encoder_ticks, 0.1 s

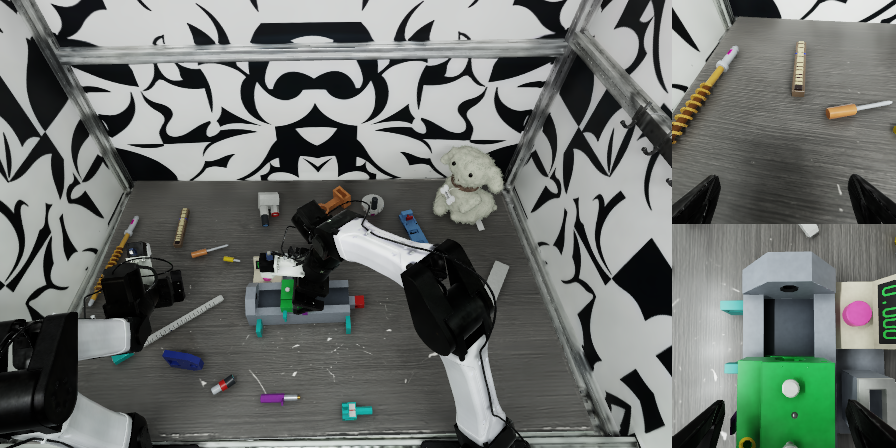R joints 39 120 94 -48 -21 -48, 326 32 82, -3 44 -90, 100 1 -2, 89. L joints 9 87 24 33 -3 0, 373 364 70, 83 16 -53, 16 -99 -4, 90. Camera -130 -47 861, 64 -1 -77, -1 -100 0
2487,3415,3120,1496,1810,1497,89,2151,3042,2323,2423,2017,2053,90

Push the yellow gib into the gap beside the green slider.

2470,3408,3201,1438,1821,1485,90,2186,2987,2368,2239,2132,2196,90
